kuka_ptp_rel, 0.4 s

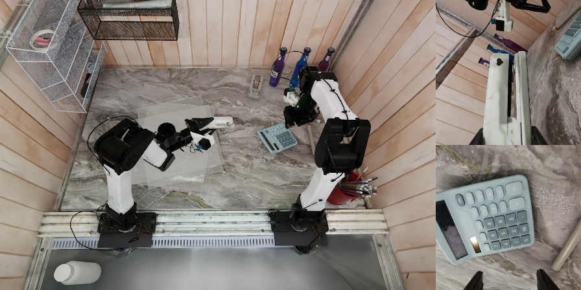R joints -2 105 89 -73 -4 -17, 343 -307 116, 0 7 -100, 26 -96 -7, 45. L joints -31 114 33 83 30 59, 338 3 131, 48 -88 2, -43 -26 -87, 39. Camera -165 -12 924, 46 -1 -89, -1 -100 0

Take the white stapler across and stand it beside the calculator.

R: PTP_REL {A1 6.24, A2 -8.27, A3 -6.10, A4 3.20, A5 -1.89, A6 0.68}
R: GRIP(48.8)
L: PTP_REL {A1 0.01, A2 1.27, A3 3.52, A4 -1.94, A5 6.33, A6 5.37}
L: GRIP(0.0)
